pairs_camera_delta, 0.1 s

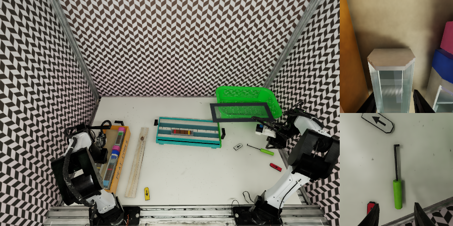R 517 160 899, -17 54 82, 45 -70 55, 42. L -349 242 864, 0 60 80, 100 6 -4, 44. Camera 883, 1 -63 -77

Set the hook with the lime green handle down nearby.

R: position x=+17 y=+15 z=+8 rotation rx=-1.2 ry=+0.4 rz=-1.4 grip=-1 | L: position x=+0 y=+0 z=+0 rotation rx=+0.1 ry=+0.0 rz=+0.0 grip=+1
